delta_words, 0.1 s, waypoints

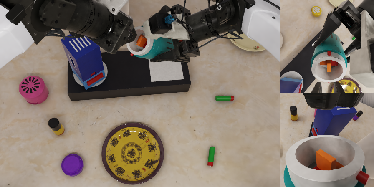R 39 548 370, -81 59 1, -20 -29 94, 66. L -17 470 341, 50 80 34, 71 -16 -68, 15. Camera 745, 2 91 42, 100 -2 0

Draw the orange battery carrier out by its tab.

R left 1 up 3 near 5 tipnear 1 ccw 1 tipleft 1 close 41 L down 3 near 2 cw 1 close 1
